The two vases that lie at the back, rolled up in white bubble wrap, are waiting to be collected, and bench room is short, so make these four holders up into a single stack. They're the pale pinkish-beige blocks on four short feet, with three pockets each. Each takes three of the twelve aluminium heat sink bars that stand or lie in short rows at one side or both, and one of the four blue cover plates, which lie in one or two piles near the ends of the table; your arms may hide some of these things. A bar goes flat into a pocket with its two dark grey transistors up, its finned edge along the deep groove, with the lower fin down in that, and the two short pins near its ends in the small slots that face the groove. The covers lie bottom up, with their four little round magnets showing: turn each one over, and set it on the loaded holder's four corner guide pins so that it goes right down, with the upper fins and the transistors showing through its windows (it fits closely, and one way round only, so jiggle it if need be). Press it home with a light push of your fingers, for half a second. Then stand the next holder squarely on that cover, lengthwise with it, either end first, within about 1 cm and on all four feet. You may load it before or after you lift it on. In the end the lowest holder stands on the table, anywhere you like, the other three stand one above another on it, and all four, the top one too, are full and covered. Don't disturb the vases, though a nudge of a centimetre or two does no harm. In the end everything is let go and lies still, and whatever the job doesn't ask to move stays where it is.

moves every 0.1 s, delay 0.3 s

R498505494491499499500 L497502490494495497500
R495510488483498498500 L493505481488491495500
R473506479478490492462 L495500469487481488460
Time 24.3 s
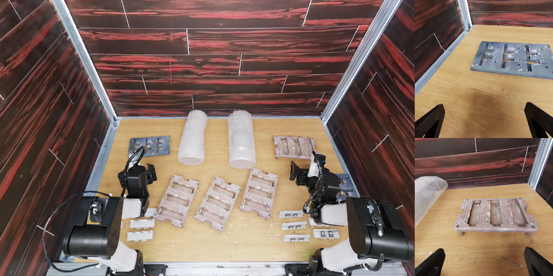C551 R601696376500526597600508498090 L425702375465541584594509534089

R452501475476482486462 L499492463489473483460
R434505470473474483479 L505495456488467479470
R431511466470473481500 L505503450486464477491
R432517464468473479500 L505510444483461475495
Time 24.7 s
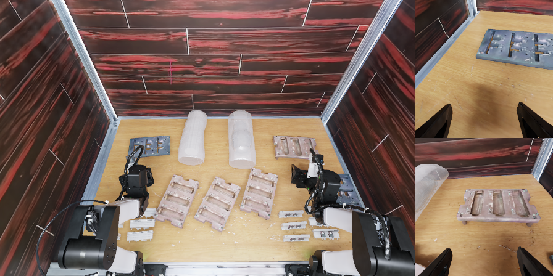C551 R597696372495537593600505503063 L425703369462551577591506541061

R432517462469473479500 L506512439481459474500
R434515461470473478500 L509508438481458472500
R436515461470473478500 L512506439481457471500
R437515460469472478500 L515509440480458470500
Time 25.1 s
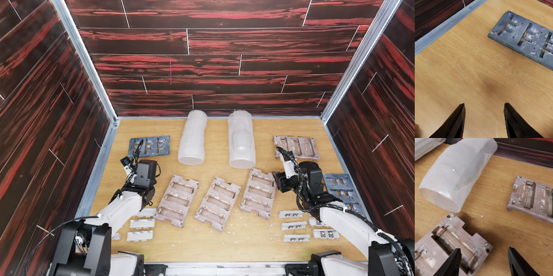C551 R571694364475560576593493535052 L430702359457569558575491566042

R438512460470472478500 L518511440479460470500
R437509462471472479500 L517512446481463471500
R436507464473472480500 L515510452483465473500
R440508473479476484500 L508512464487473480500
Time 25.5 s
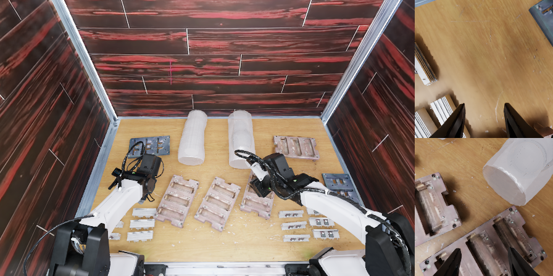C551 R545697355469582547575491565052 L435702347463587532541485590042

R445510479483479488500 L505514474490481487500
R470515484488487492500 L503514481492490493500
R489516489492493495500 L500515483492495497500
R503511490495497497500 L499511486494497499500
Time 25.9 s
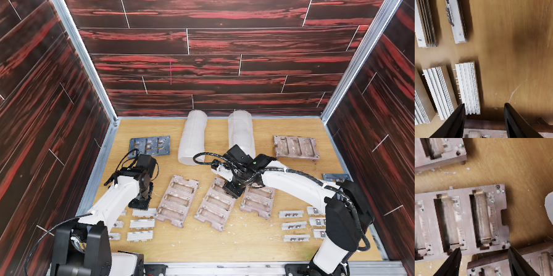C551 R521699349474595520553496585052 L438705336480597512508489599042

R503505493497498498500 L498506490496498500500
R503505494497498498500 L498503492496498501500
R502504495497499499500 L498501492496498501500
R502504495497499499500 L498501492496498501500
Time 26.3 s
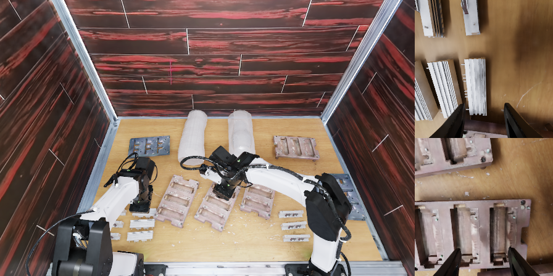C551 R515702347477597513546499589052 L439709334484598507503493600042

R502504495497499499500 L498501492496499501500
R502504495497499499500 L498501492496499501500
R502503496 L498500493497499501500
R502503497 L499500495
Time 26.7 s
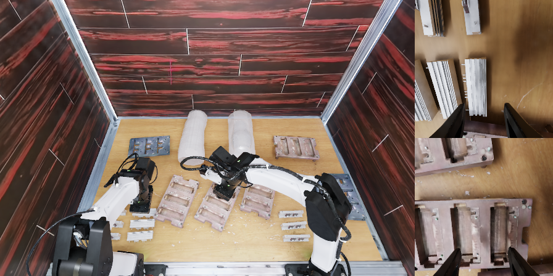C551 R515702347477597512546500589052 L439709334484598507502493600042

R502503498 L499500497
R501502499
hold
hold
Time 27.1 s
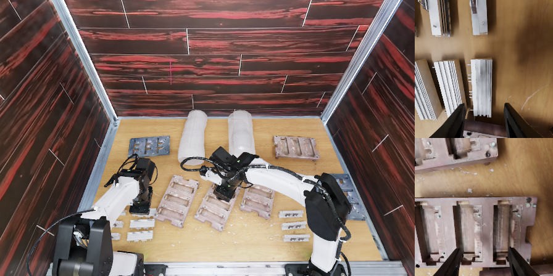C551 R516703346478597510545501589052 L439710332483599504501496600042

hold
R499508501 L499503500
R499515501 L499506500
R498519501 L499508501
R496517503 L499508502
R494509506503500502500 L499506504
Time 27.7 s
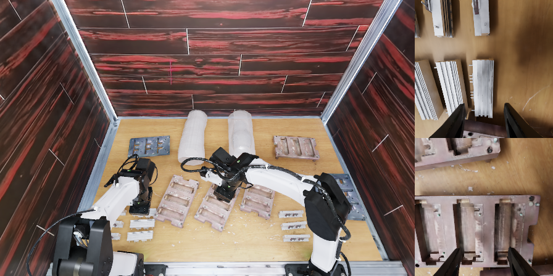C551 R516704345479597509545502589052 L439710331483598503501497600042

R493505507503500503500 L499506504
R493505507503500503500 L499507504
R495507506503500502500 L499508504
R496507504502500502500 L498508504
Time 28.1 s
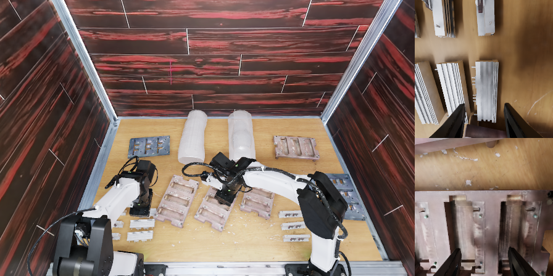C551 R517710344481598507545502589052 L439712331483598503501497600042

R496506505502500502500 L499505504
R496505505503500502500 L499503504
R495503505503500502500 L499502504
R495501504502500502500 L499502504
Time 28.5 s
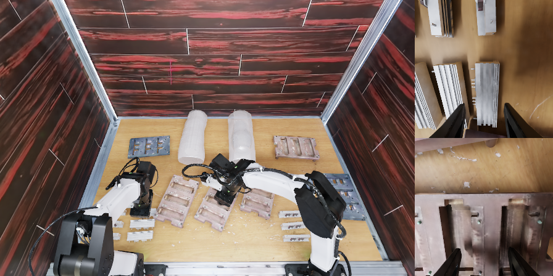C551 R517713345480598508545502589052 L438714331483598502501498600042

R496500505502500502500 L499502503
R496500505502500502500 L499502503
R496500505502500502500 L499502502
R495500505502500502500
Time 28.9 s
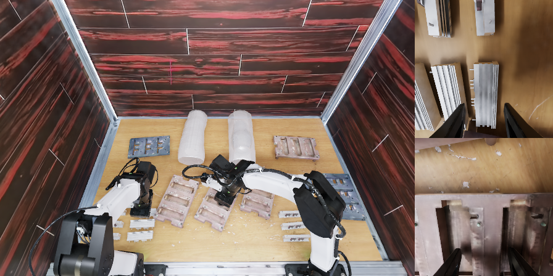C551 R517714345480598508545502589052 L438714331483598503500497600042

R495500504502500502500
R495500504502500502500
R495500504502500502500
R496500505502500502500
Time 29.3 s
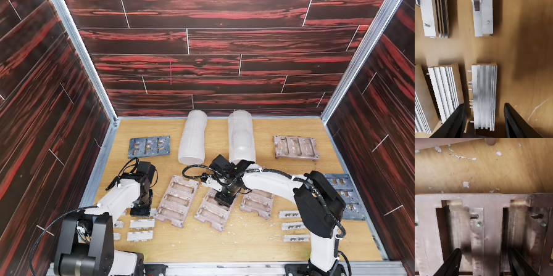C551 R517714345480598508545502589052 L438714331483598504500496600042

R496500505502500502500
R495500505502500502460 L500502500
R495500504502500502460 L500505500
R496499504502500502466 L500509500
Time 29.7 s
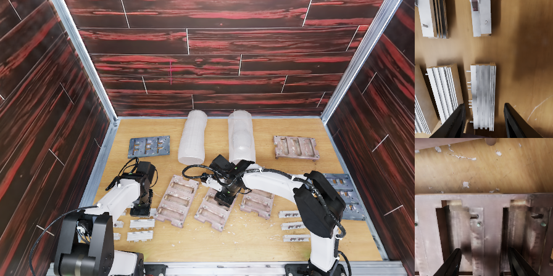C551 R517714345480598508545502589052 L438714332483598504501496600042

R496499503502500502473 L500511500
R496499503502500502473 L500510501
R496499503502500502473 L501509503
R499487499500496500490 L501505504
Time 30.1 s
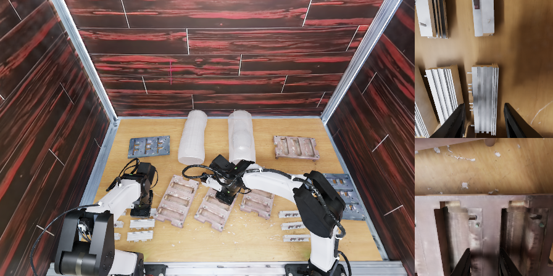C551 R517714345480598508545502589028 L438716331483598503501497600042

R501475494499491499490 L501502503
R499467495501476501490 L501500503
R494459498503463504490
R490470503504461508490
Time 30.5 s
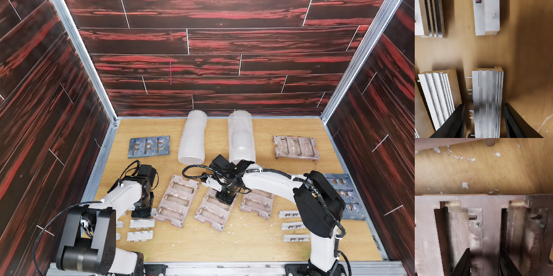C551 R517714345480598508544502590028 L438719331483598503501497600042

R489481507504463509490
R491492507504476508490
R491497505503487506490
R489497504503494506490
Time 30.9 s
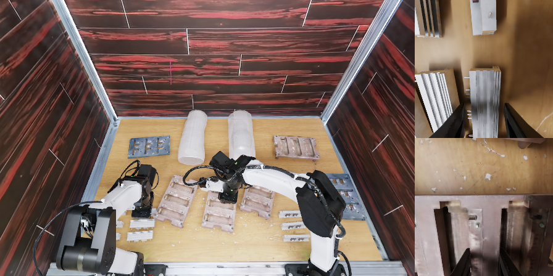C551 R518710343481598500516503599028 L438719331483598504501496600042

R489497504502497507490
R490499503501498506490
R491500503501499506490
R491500502501500506490
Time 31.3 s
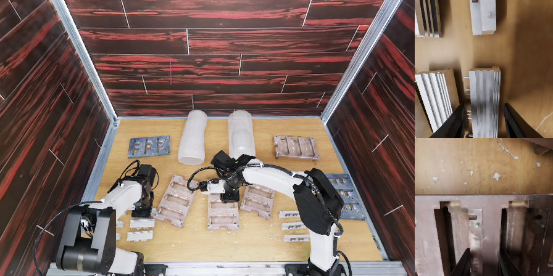C551 R518712344480598498501502600028 L438719331483598504501496600042

R492502501500500505490
R492501501501500505490
R492501502500500505490
R492501502500500505490
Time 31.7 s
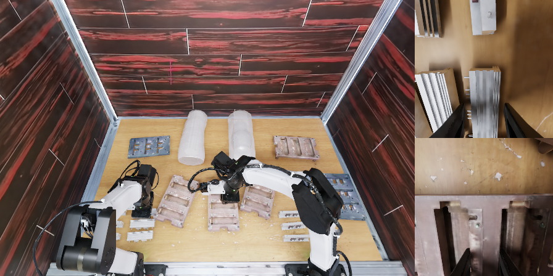C551 R518714344480598498500502600028 L438719331483598504501496600042

R492501502500500504490
R492501501500500504490
R492501501500500504490
R492501502500500504490
R492501502500500504490
R496500501500500504524
R499500501500500504524
R498493501501500505521
R497486507504500504500
R498482508505500504500 L500500500500500500460
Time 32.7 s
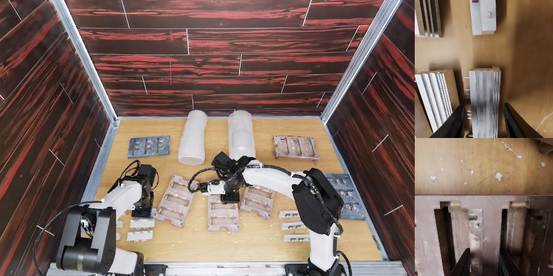C551 R518714343479598497500503600040 L438719331483598504501496600042

R498479508505500503500 L500500500500500500460
R498476508505501503500 L500500501500500500473
R499473507504501503500 L500500501500500500473
R499472507504501502500 L500500500500500500473
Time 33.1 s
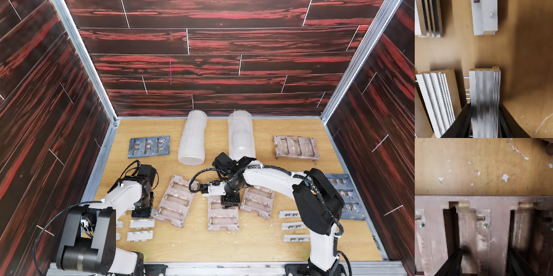C551 R518714342478597495500505600051 L438719331483598503501497600028

R499473506504501502500
R501462499497507502500 L499485493497500500490
R504450492490514502500 L498471485493500500490
R500441499481528506512 L499457488495501500490
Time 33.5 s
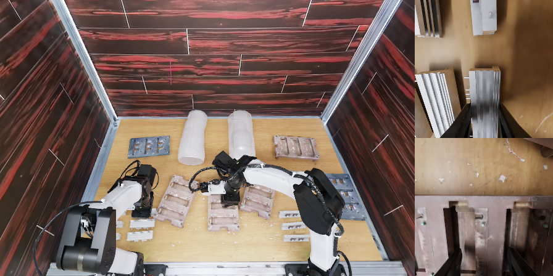C551 R518713343477597495500505600051 L438719331483598504501496600028

R498441505474540510512 L500449493
R498449509468547511506 L504448502503503498490
R499460509463549510500 L509449510508506497490
R497468506459548508500 L526451519521515494490
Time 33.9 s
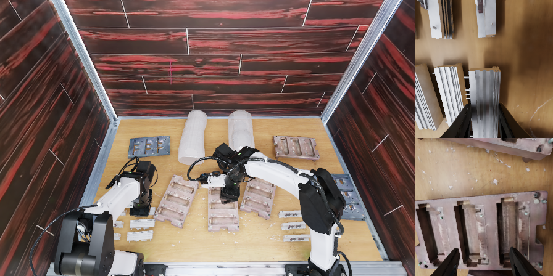C551 R517702344473596490513514598059 L438711331483598502501498600028

R496469506457547507500 L542452527533524491490
R495465507457546507500 L556454530541531489490
R495462509456545508500 L560456533545533488490
R495461510454543507500 L562457534546534488490
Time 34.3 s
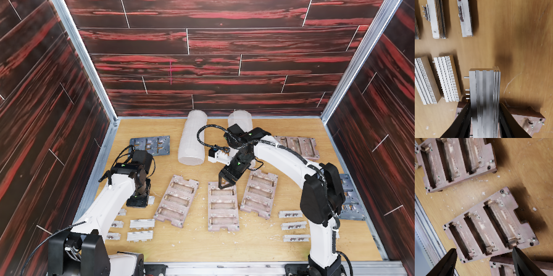C551 R517691351456588480552543573062 L441696336485597517507484598028

R495461511452542507500 L565453536548535487490
R494462512450540507500 L567444536552536486490
R495461512449538507500 L568436534555537485490
R494460517449536509500 L567431530556537485490
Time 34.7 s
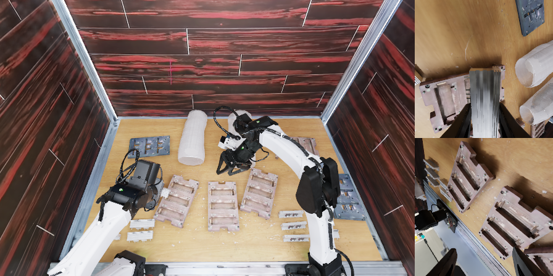C551 R517682357439574472571567523062 L457686341507583555532446578028

R493459522449534510500 L567427526558537485490
R491462521453531510500 L563426520557536485490
R488464520457527510500 L560426515557535485490
R481472506470518508500 L555429511554532486490
